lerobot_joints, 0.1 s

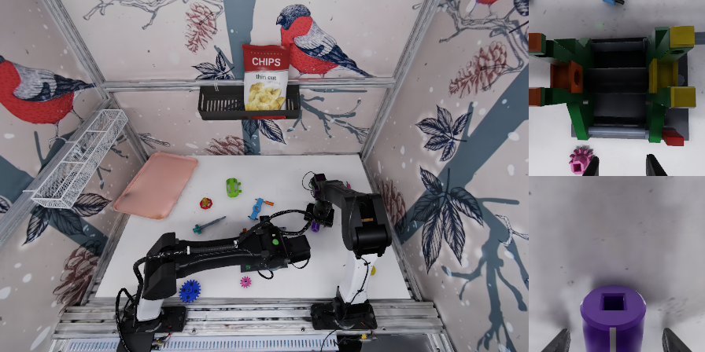R joints 5 110 70 -48 1 24, 337 -273 18, 1 -1 -100, -32 -95 0, 60. L joints -75 117 101 -75 -27 -79, 169 -51 133, 43 13 -89, 8 -99 -10, 33. Camera -127 -58 881, 64 0 -77, -1 -100 -1
{"right_j1.pos": 5.4, "right_j2.pos": 110.4, "right_j3.pos": 69.5, "right_j4.pos": -48.1, "right_j5.pos": 1.3, "right_j6.pos": 24.2, "right_grip.pos": 62, "left_j1.pos": -75.3, "left_j2.pos": 116.6, "left_j3.pos": 101.2, "left_j4.pos": -75.1, "left_j5.pos": -26.6, "left_j6.pos": -79.2, "left_grip.pos": 34}

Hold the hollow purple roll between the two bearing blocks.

{"right_j1.pos": 5.3, "right_j2.pos": 110.5, "right_j3.pos": 68.9, "right_j4.pos": -47.0, "right_j5.pos": 0.8, "right_j6.pos": 24.1, "right_grip.pos": 62, "left_j1.pos": -75.3, "left_j2.pos": 116.6, "left_j3.pos": 101.2, "left_j4.pos": -75.1, "left_j5.pos": -26.6, "left_j6.pos": -79.2, "left_grip.pos": 34}
